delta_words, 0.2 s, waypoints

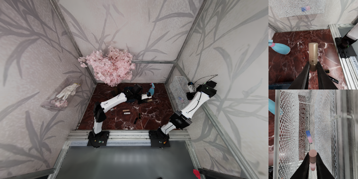R 514 561 388, 22 86 46, 97 -25 0, 17. L 134 647 387, 78 62 1, -3 5 -100, 19. Camera 899, 1 77 64, 100 -2 0

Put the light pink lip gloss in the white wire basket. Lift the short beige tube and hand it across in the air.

R up 5 away 2 tipaway 1 tipright 1 close 8 L close 13
